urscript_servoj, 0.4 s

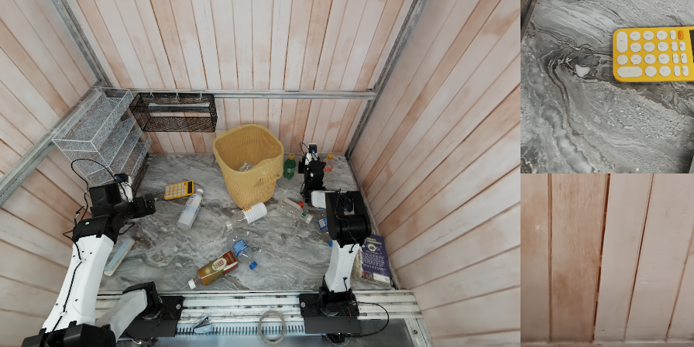R joints 4 113 61 49 11 -5, 559 -298 191, 99 -13 -6, -12 -99 10, 30. L joints 12 56 53 -40 0 0, 292 366 226, 72 14 -68, 20 -98 1, 94. Camera -125 -57 882, 64 -2 -77, -2 -100 1
servoj([0.0765, 1.9716, 1.0565, 0.8638, 0.1996, -0.0932]) # right
rq_move(175) # right
servoj([0.2020, 0.9769, 0.9326, -0.7029, 0.0059, -0.0016]) # left
rq_move(0) # left

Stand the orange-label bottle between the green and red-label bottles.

servoj([0.0476, 2.2195, 1.1261, 1.2025, 0.2100, -0.0277]) # right
rq_move(188) # right
